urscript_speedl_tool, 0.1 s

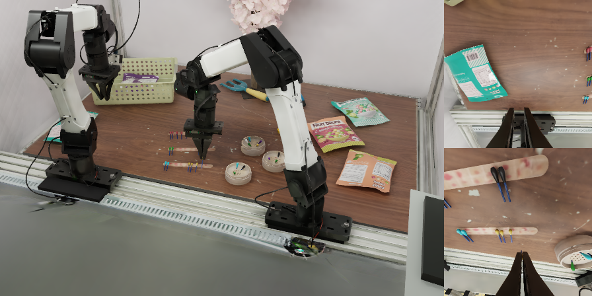R -55 778 1128, -5 99 -16, 99 3 -12, 5. L -348 687 1300, 1 100 4, 95 0 -31, 15. Camera 828, 0 56 83, 100 0 0

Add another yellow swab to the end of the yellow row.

speedl(in_tool([0.000, 0.000, 0.000, 0.03, -0.02, 0.02]), a=5) # right
rq_move(247) # right
speedl(in_tool([0.000, 0.000, 0.000, 0.00, 0.00, 0.00]), a=5) # left
rq_move(211) # left
